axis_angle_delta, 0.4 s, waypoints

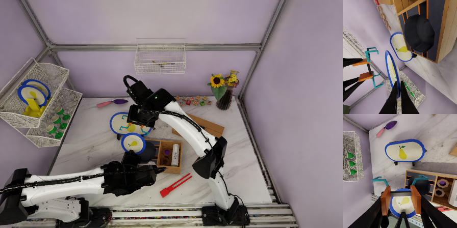R 327 73 283, 32 41 -85, 1 -90 -43, 62. L 209 100 209, 88 12 -45, -46 40 -79, 4. Camera -125 -61 881, 63 -2 -77, -2 -100 0

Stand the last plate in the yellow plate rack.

right position: 1.4 0.0 -1.6; rotation: -0.84 0.55 0.00 2.2; gripper: 6.1
left position: -0.9 6.0 0.0; rotation: 0.16 -0.25 0.96 9.7; gripper: 0.0
